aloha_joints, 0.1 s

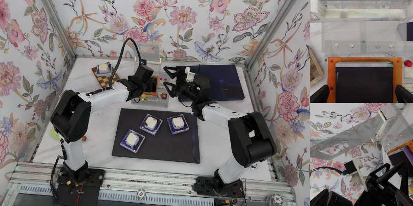R joints 23 95 50 42 -29 89, 409 -44 240, 62 78 -5, -4 -3 -100, 93. L joints -35 109 79 -14 -24 -22, 453 66 145, 78 -5 -63, -5 -100 1, 94. Camera -149 -29 865, 55 4 -83, 7 -100 1
[-0.617, 1.895, 1.373, -0.248, -0.414, -0.390, 1.00, 0.406, 1.655, 0.876, 0.729, -0.500, 1.559, 0.99]

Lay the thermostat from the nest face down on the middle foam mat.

[-0.622, 1.886, 1.375, -0.227, -0.419, -0.392, 1.00, 0.411, 1.632, 0.875, 0.725, -0.513, 1.560, 1.00]
